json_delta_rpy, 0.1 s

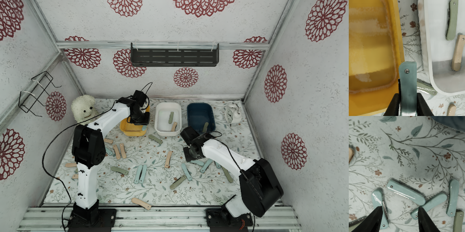R 266 -159 90, 29 -1 -96, 23 -97 8, 50. L 458 105 108, 28 -19 -94, -14 -98 15, 22. Camera -125 -53 879, 64 -1 -77, -1 -100 1

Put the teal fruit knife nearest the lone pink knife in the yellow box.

{"right": {"position": {"x": -3.7, "y": 2.8, "z": -2.3}, "rotation": {"roll": 0.5, "pitch": -0.3, "yaw": 0.7}, "grip": 0.53}, "left": {"position": {"x": 3.8, "y": 6.5, "z": -1.1}, "rotation": {"roll": 0.0, "pitch": 0.2, "yaw": 0.0}, "grip": 0.00}}
